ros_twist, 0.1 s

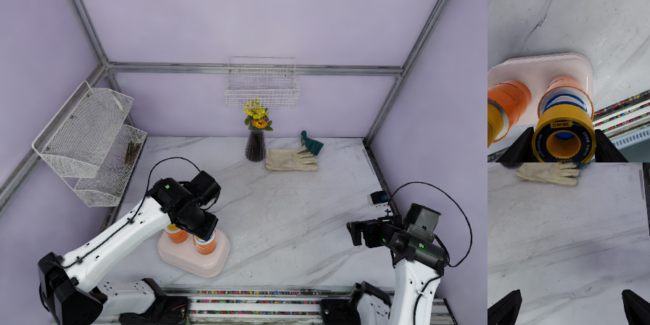R 207 -333 191, 69 12 -71, 17 -99 0, 95. L 186 162 194, 18 -9 -98, -42 -91 0, 54. Camera -139 36 880, 65 0 -76, 1 -100 0

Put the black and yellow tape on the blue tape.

right_twist: {linear: {x: 0.000, y: 0.000, z: 0.000}, angular: {x: 0.00, y: 0.00, z: 0.00}}
right_gripper: {position: 0.096}
left_twist: {linear: {x: 0.000, y: 0.000, z: 0.000}, angular: {x: 0.02, y: -0.02, z: 0.00}}
left_gripper: {position: 0.047}
